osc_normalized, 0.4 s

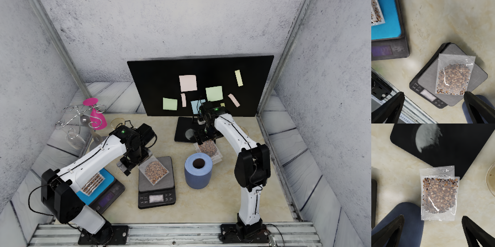R 396 -164 157, 20 7 -98, 38 -93 1, 86. L 249 174 173, 12 15 -98, 75 -66 -1, 87. Camera -132 -55 882, 66 0 -75, -1 -100 -1

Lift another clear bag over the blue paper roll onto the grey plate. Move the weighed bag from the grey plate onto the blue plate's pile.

[-0.040, -0.072, -0.184, -0.015, 0.053, -0.038, -0.99, 0.048, -0.282, -0.290, 0.011, 0.025, -0.120, -1.00]
